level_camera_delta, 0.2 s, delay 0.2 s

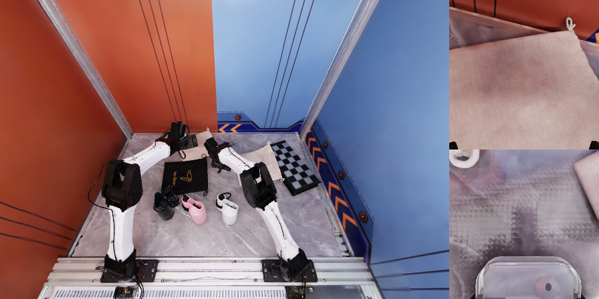R -10 777 538, 12 92 38, 96 -2 -27, 58. L -209 686 633, 11 70 71, 97 -24 9, 87. Camera 793, 0 76 65, 100 1 0

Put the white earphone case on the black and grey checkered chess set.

R540426494497511499494 L500500500500500500501
